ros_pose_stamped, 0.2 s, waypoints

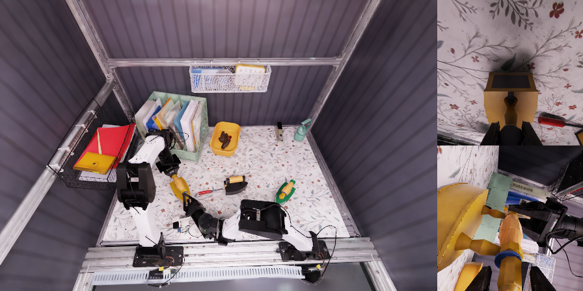R 217 191 101, 84 55 -1, -16 26 95, 34. L 339 270 103, -15 -9 -98, 54 -84 -1, 20. Camera -118 57 883, 63 -2 -78, -4 -100 0
right_pose: {position: {x: 0.2173, y: 0.1909, z: 0.1011}, orientation: {x: 0.236, y: 0.669, z: 0.560, w: 0.428}}
right_gripper: {position: 0.0343}
left_pose: {position: {x: 0.3395, y: 0.2704, z: 0.1031}, orientation: {x: 0.956, y: 0.281, z: -0.085, w: 0.021}}
left_gripper: {position: 0.0205}

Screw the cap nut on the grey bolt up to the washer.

right_pose: {position: {x: 0.2140, y: 0.1881, z: 0.1003}, orientation: {x: 0.222, y: 0.672, z: 0.553, w: 0.440}}
right_gripper: {position: 0.0126}
left_gripper: {position: 0.0097}
